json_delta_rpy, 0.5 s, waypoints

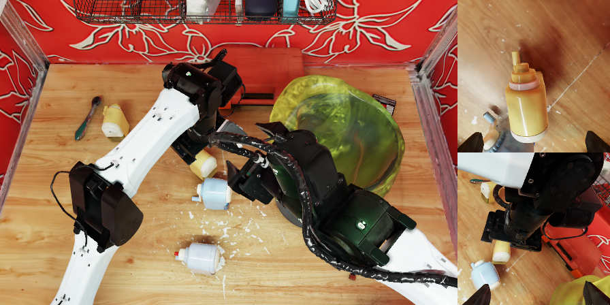R 297 -38 315, 73 48 -48, 67 -61 42, 76. L 401 61 122, 9 8 -99, 71 -70 0, 81. Camera 12 -24 838, 46 3 -89, 2 -100 -2

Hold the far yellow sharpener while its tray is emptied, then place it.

{"left": {"position": {"x": 1.7, "y": 13.3, "z": -60.2}, "rotation": {"roll": 0.0, "pitch": -0.2, "yaw": 4.0}}}
